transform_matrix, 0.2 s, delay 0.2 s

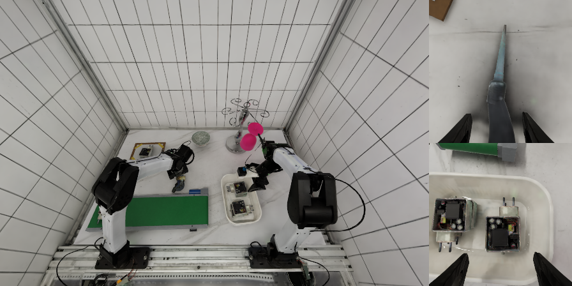R 286 -222 104, -11 52 -84, 98 17 -2, 78. L 396 147 17, 35 21 -91, 45 -89 -3, 54. Camera -54 -65 800, 65 0 -76, 0 -100 0
right matrix: -0.136 0.985 -0.107 0.286 0.834 0.172 0.524 -0.222 0.535 -0.017 -0.845 0.104; gripper: 0.078
left matrix: 0.821 0.454 0.346 0.396 0.403 -0.891 0.210 0.147 0.403 -0.033 -0.915 0.017; gripper: 0.054

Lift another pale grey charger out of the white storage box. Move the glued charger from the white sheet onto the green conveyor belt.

right matrix: -0.135 0.985 -0.106 0.286 0.834 0.171 0.524 -0.222 0.535 -0.018 -0.845 0.103
left matrix: 0.850 0.349 0.394 0.422 0.321 -0.937 0.138 0.184 0.417 0.009 -0.909 0.086; gripper: 0.059
